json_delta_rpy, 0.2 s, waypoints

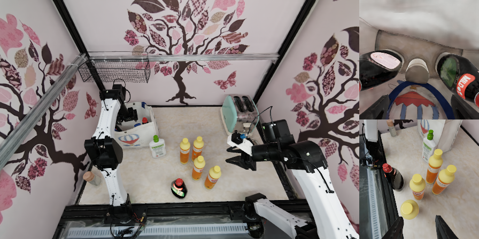R 149 -158 323, 25 72 -65, 94 -34 -1, 44. L 430 332 206, 20 3 -98, 25 -97 2, 79. Camera -107 49 856, 64 -2 -76, -3 -100 0

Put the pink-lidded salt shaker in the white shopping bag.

{"right": {"position": {"x": -0.2, "y": 0.1, "z": 0.0}}, "left": {"position": {"x": -19.8, "y": 16.3, "z": 37.4}, "rotation": {"roll": 1.1, "pitch": -2.1, "yaw": -1.5}, "grip": 0.89}}
